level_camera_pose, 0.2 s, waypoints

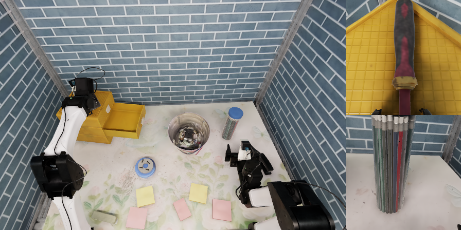R 304 747 434, 9 16 98, 99 -11 -8, 93. L -416 623 591, -46 66 59, 79 0 61, 36. Camera 861, -1 76 65, 100 1 0
R576687358509516598599489492093 L396656398454566559579500561036

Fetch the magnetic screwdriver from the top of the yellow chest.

L396655397454566559579500562000
